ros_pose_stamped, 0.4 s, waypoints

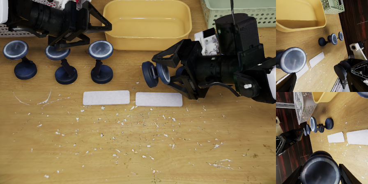R 269 -64 148, 42 78 -46, -17 -43 -89, 61. L 355 85 171, 23 -80 -55, -29 -60 74, 86. Camera -258 -1 726, 63 -1 -78, -1 -100 0
right_pose: {position: {x: 0.2688, y: -0.0638, z: 0.1476}, orientation: {x: -0.833, y: 0.189, z: -0.140, w: 0.500}}
right_gripper: {position: 0.0610}
left_pose: {position: {x: 0.3553, y: 0.0854, z: 0.1712}, orientation: {x: 0.878, y: -0.080, z: 0.172, w: 0.440}}
left_gripper: {position: 0.0859}

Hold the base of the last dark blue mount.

right_pose: {position: {x: 0.3050, y: -0.0256, z: 0.2079}, orientation: {x: -0.733, y: 0.161, z: -0.149, w: 0.644}}
right_gripper: {position: 0.0198}
left_pose: {position: {x: 0.3409, y: 0.0834, z: 0.1983}, orientation: {x: 0.821, y: 0.001, z: 0.168, w: 0.545}}
left_gripper: {position: 0.0886}
